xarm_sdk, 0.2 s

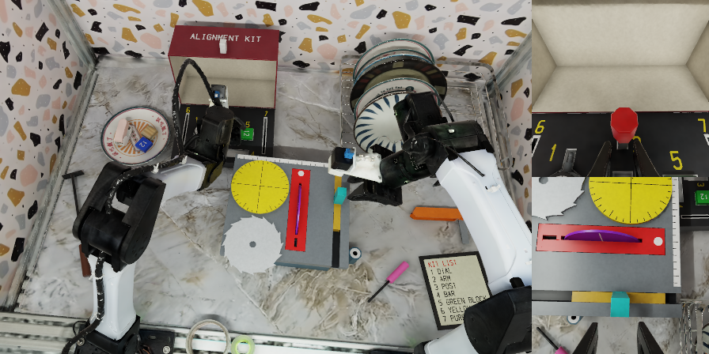R 312 -134 199, 1 52 -85, 100 -2 0, 33. L 543 163 77, 89 2 -45, 3 -100 0, 20. Camera -7 22 887, 43 2 -90, 8 -100 1
right.set_servo_cartesian([311.6, -134.3, 198.7, -179.9, -31.2, 88.7])
right.set_gripper_position(301)
left.set_servo_cartesian([543.4, 162.8, 77.2, 179.9, -63.0, 1.6])
left.set_gripper_position(179)

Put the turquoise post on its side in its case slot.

right.set_servo_cartesian([310.7, -133.9, 196.7, -179.9, -30.0, 88.4])
right.set_gripper_position(307)
left.set_servo_cartesian([542.3, 163.5, 76.2, 180.0, -63.0, 1.8])
left.set_gripper_position(173)
